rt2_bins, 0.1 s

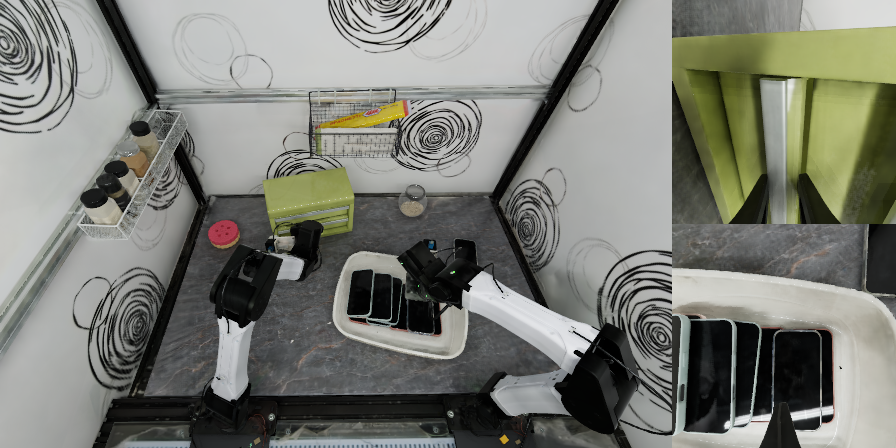R 271 -168 145, 48 -8 -87, -15 -99 1, 0. L 533 173 73, 90 21 -39, 38 9 92, 20. Camera -126 64 887, 64 -1 -77, -2 -100 0

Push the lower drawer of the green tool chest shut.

0 128 128 128 128 128 128 255 128 128 128 128 128 128 255
